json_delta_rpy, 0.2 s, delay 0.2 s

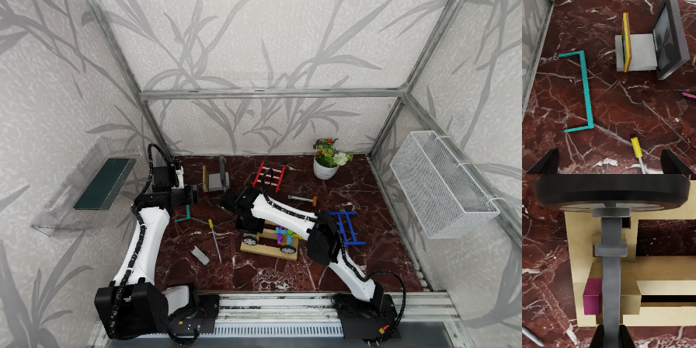R 248 92 89, 6 -2 -100, -18 -98 1, 10. L 338 344 222, 64 8 -77, 12 -99 -1, 77. Camera -119 46 888, 64 1 -77, 0 -100 -1

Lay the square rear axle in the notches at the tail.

{"right": {"position": {"x": 0.7, "y": 0.4, "z": -0.6}, "rotation": {"roll": 0.0, "pitch": 0.3, "yaw": 0.0}, "grip": 0.00}}
